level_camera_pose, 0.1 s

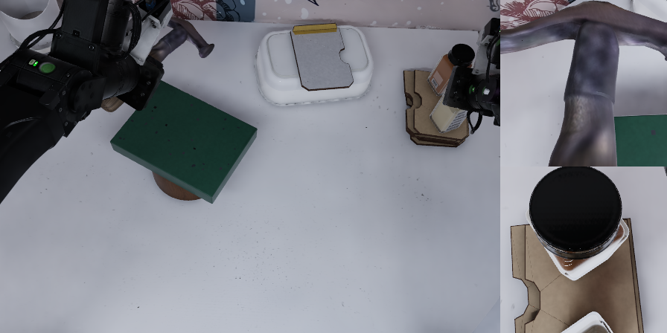R 411 693 516, 12 78 62, 98 1 -20, 42. L -135 586 465, 20 71 68, 85 22 -48, 31. Camera 833, 4 89 45, 100 -4 0
R603673379512578562598501480042 L466646366520571568585522452031

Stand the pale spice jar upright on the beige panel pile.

R603674379512578562598501480060 L466646366520571568585522452001
